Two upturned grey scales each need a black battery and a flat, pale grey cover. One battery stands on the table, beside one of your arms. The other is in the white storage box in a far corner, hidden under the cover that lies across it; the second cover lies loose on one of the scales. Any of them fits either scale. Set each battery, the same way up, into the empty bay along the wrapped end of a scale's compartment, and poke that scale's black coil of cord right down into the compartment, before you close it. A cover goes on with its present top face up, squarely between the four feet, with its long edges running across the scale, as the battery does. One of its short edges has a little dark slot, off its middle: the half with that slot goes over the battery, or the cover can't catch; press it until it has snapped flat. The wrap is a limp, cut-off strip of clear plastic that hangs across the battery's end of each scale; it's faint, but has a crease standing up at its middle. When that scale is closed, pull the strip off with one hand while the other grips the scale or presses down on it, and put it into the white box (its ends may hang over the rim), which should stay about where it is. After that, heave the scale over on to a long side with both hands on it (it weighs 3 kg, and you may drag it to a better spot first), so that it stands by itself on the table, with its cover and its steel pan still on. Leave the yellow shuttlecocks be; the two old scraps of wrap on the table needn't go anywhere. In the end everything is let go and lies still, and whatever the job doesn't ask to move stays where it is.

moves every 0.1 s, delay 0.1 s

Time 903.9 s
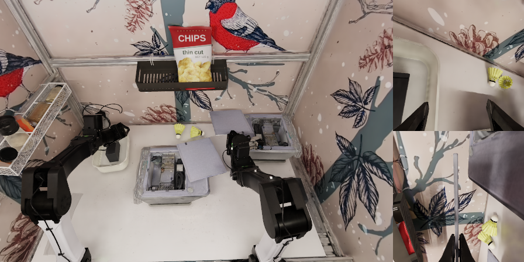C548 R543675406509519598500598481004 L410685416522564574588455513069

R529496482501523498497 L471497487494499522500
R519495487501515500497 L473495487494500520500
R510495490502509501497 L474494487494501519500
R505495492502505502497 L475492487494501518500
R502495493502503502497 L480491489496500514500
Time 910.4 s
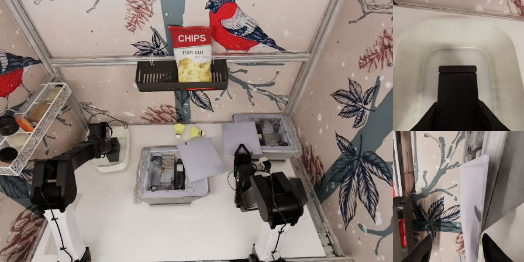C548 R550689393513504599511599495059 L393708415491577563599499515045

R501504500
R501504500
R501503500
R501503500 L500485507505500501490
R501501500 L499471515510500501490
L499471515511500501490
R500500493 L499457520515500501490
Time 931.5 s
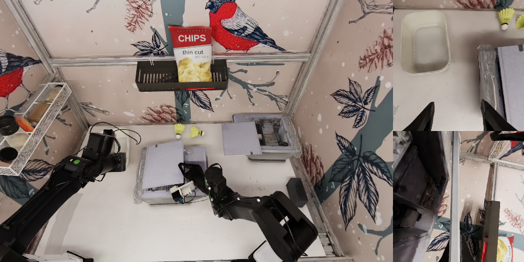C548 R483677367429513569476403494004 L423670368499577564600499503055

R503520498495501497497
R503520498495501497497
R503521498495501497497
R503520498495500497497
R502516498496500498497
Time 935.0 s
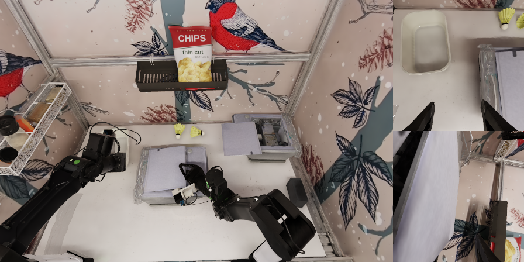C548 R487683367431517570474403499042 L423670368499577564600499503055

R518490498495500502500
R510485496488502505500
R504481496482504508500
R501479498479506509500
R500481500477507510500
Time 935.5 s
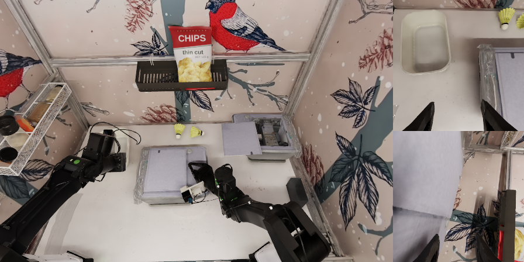C548 R494680367433523571480403513042 L423670368499577564600499503055

R501485499475508510500
R500489499473508510500
R499489498473509510500
R495490498474511509500
R493491497476513509500
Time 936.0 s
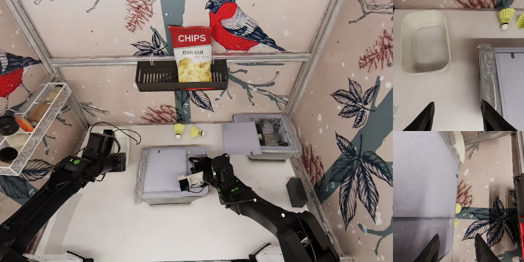C548 R494677368437536569492409540042 L423670368499577564600499503055

R490494498477515508500
R489498500477517507500
R488502503476518506500
R488505503476519506500
R488504503477519506500
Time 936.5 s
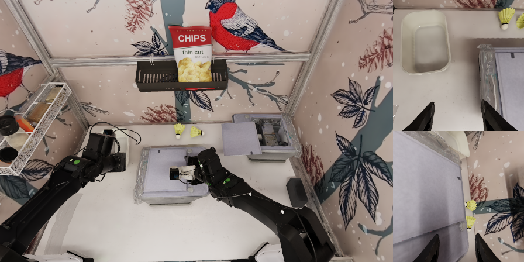C548 R489676367444549567508423564042 L423670368499577564600499503055

R488504502477519506500
R487503502477519506500
R487502501478519507500
R487503500478519506500
R487503499478518506500
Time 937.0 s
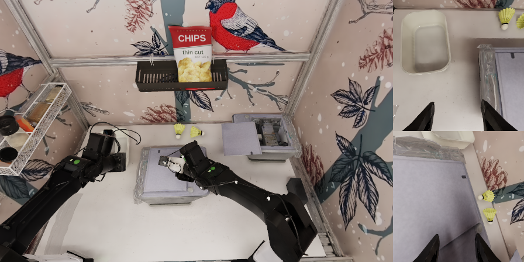C548 R482678369454563562528444578042 L423670368499577564600499503055

R486503499477518506500
R486503498477518506500
R486504497477518506500
R485505496477518506500
R491504494483513504500
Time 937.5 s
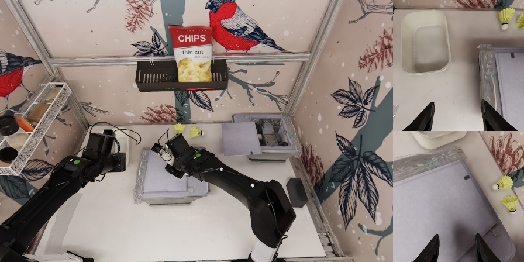C548 R475680371462576552551471581042 L423670368499577564600499503055

R491503494484511504500
R491502492484510504500
R487499495485509504500
R490499494489506503500
R492501492489506503500
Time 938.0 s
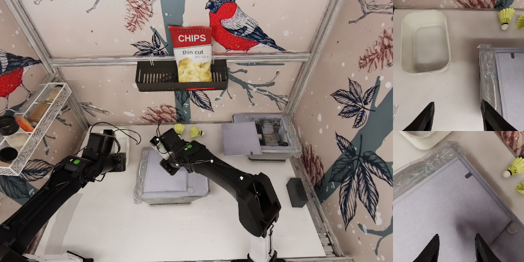C548 R473681372465582545563485576042 L423670368499577564600499503055

R491501492489506503500
R488499495488506504500
R487499495488506504500
R491499494491504503500
R495499493493502501500
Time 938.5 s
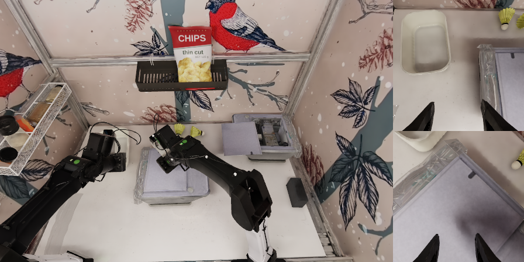C548 R470683371465586538570497571042 L423670368499577564600499503055

R496498493496501501500
R496497495
R495496496
R495496496
R496496497
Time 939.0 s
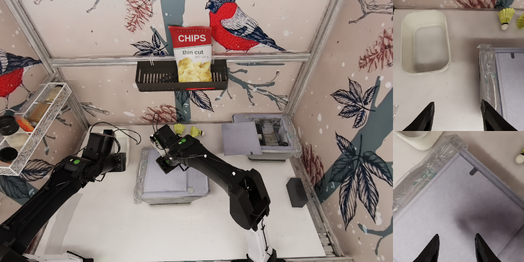C548 R470683370466587536571499570042 L423670368499577564600499503055

R497498498
hold
hold
hold
hold
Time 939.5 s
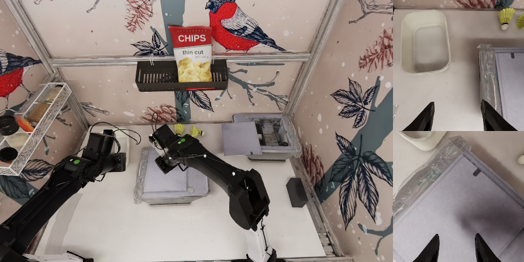C548 R469682370465587535571500571042 L423670368499577564600499503055

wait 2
R500512501500500500478 L500500500500500500485
R500525501500500500478 L500500500500500500485
R501536500500500499489 L500500500500500500492
R502541498499500498500
R505537496497500497500
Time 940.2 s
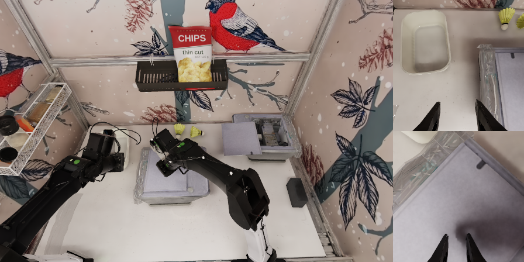C548 R469690369467588533571500571020 L423670368499577564600499503041

R508535493495500494500
R515543487491500490500
R520551482488500487500
R519549482488500487500
R519548482488500488500
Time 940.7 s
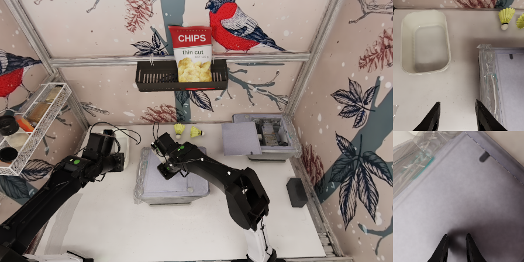C548 R470693368467589533571500571020 L423670368499577564600499503041

R519548482488500488500
R519548482488500488500
R514538487491500491500
R509529492494500494500
R505519496497500497500
R500510501500500500500
R499496502501500501500
R497481503502500502500
R496468505503500502500
R512470506503503503500 L508503501
R530483506502506502500 L516506502
R548496504501508500500 L522509503
R555492505503510502500 L527509504
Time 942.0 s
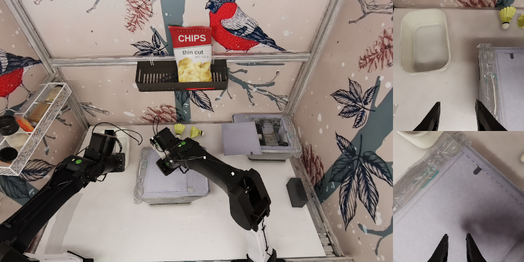C548 R471687370466587535572500570020 L424671368498577563600500503041

R553485507506511505500 L526507506
R545483506507510506500 L524505506503499499500
R531486505507507505500 L517502506503499499500
R525490504506506504500 L515500506504498499500
R523494502505505503500 L513500506503498499500
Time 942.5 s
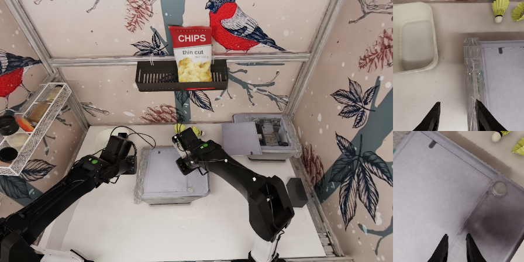C548 R489686371469586540580500560020 L433676368499578562600501501041

R525494501505505503500 L514500506503499499500
R523492502505505503500 L513500505503499498500
R521490503505505503500 L511499505503499498500
R516491502505504503500 L510499504503499499500
R515493501505504503500 L509500504
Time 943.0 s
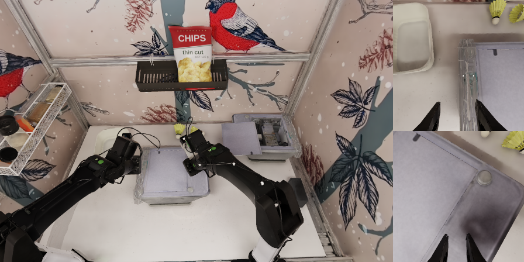C548 R496686370470585543583500556020 L437677369499578563600500502041

R516494500504504503500 L509500504
R516493501504504502500 L509499504
R515492502505503502500 L509498504
R512492501504503502500 L507498503
R510493501504502502500 L505498503
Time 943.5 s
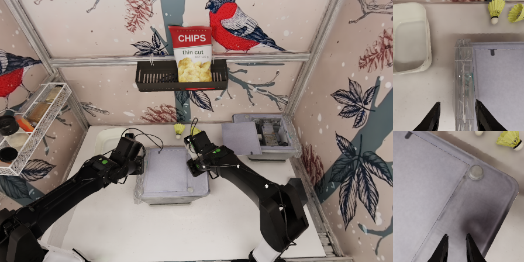C548 R499687370471584545584500554020 L439677369498577563600501502041

R508492501504502502500 L504498503
R508493501504502502500 L504498502
R507493501503502502500 L504498502
R507493501503502502500 L504499502
R506493501503501501500 L503499502
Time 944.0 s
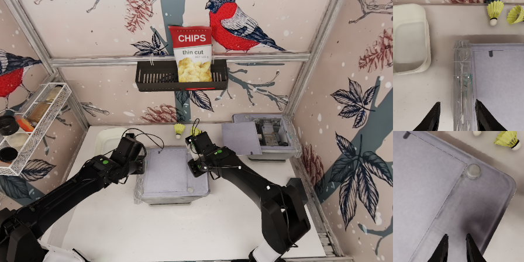C548 R500686370471584546584500554020 L440677370498577564600500502041

R503496501 L501499501
hold
hold
R501502500
R501502500
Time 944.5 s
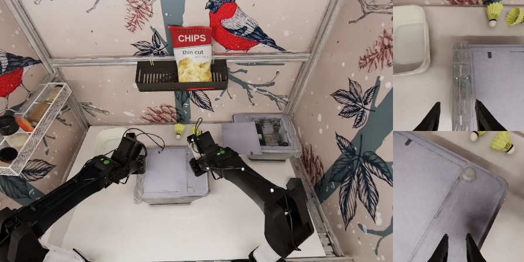C548 R501685370470582548585500553020 L440677370498576565600500503041

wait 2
R501514501 L501509501
R501525503 L501517502
R500524502 L501518501499500500500
R499521502499500500500 L500527499
R498519503499500499500 L500529499497500501500
R499521501 L499529498497501500500
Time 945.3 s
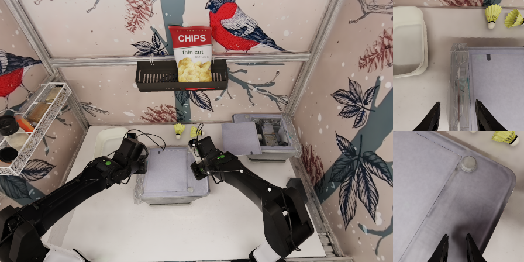C548 R502691369470583548585500552020 L441679372499575566600499503041

R501521498496500497500 L499526498
R502519496495500497500 L500522498
R502518495495500497500 L501520498
R503520493494500496500 L501520498497501500500
R504523491492500496500 L500521497496501500500
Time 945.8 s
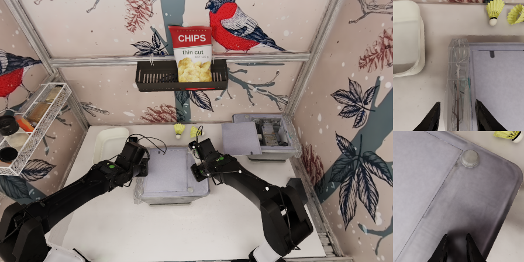C548 R502694369470583548585500552020 L441684372499575566600499503041

R505525489491500495500 L500521496496501500500
R506527488490500494500 L499521495496501500500
R507527488490500494500 L499519495496501500500
R507527488490500494500 L499517495496501500500
R507527488490500494500 L500515495496501500500
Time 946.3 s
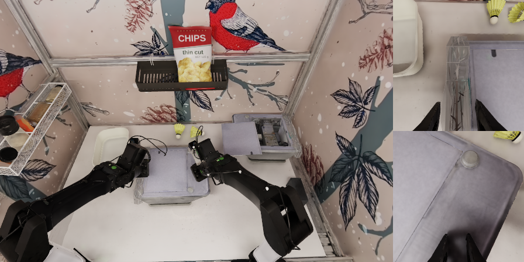C548 R502694369470583548585500552020 L442686373500575566600498502041

R507527488490500494500 L499515494496501501500
R507527487490500494500 L499515494496501501500
R507527487490500494500 L499514494496501501500
R507527487490500494500 L500508496
R507527487490500494500 L500503498
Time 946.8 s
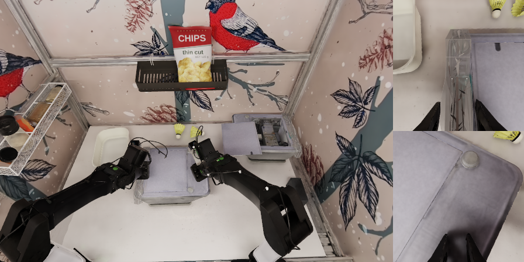C548 R502694370470583548585500552020 L442690371499577564600499502041

R507527487490500494500
R507527487490500494500
R507527487490500494500
R507527487490500494500 L499500500500500500460
R507527487490500494500 L499500500500500500460
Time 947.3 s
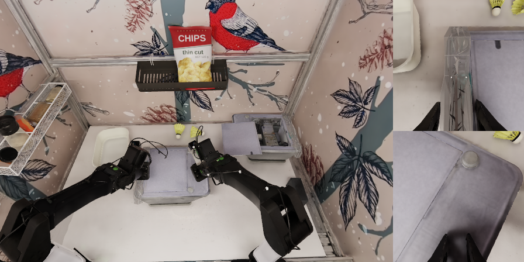C548 R502694370470583548585500553020 L442690372499576565600499502019

R507527487490500494500 L499502498499500500481
R507527487490500494500 L499506497
R507527487490500494500 L499505497
R507527487490500494500 L499505497
R507527487490500494500 L499505497
R507527487490500494500 L499505497
R507527487490500494500 L496490497
R507527487490500494500 L494476497
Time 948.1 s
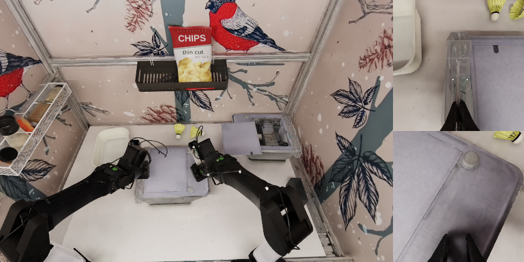C548 R502694370470583548585500553020 L442689372500576565600498502002

R507527487490500494500 L491461499
R507527487490500494500 L490449502
R507527487490500494500 L486441511505499500498
R507527487490500494500 L482439517507498500498
R507527487490500494500 L481443519508498500498
